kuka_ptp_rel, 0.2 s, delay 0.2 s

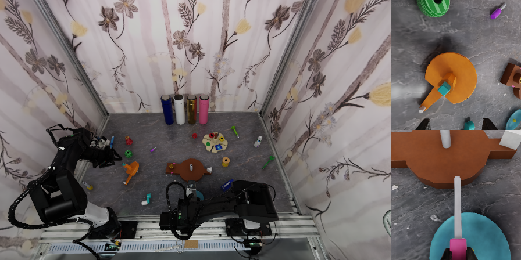R joints 90 97 55 -53 46 99, 118 -48 71, 72 -6 -69, -10 -99 -2, 12. L joints 22 86 68 -68 30 1, 280 327 139, 23 -43 -87, 26 -84 48, 45. Camera -141 -59 877, 64 -1 -77, -2 -100 0

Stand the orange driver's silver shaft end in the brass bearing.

R: GRIP(0.0)
L: PTP_REL {A1 0.33, A2 0.84, A3 -0.86, A4 1.06, A5 0.48, A6 0.07}
L: GRIP(44.3)
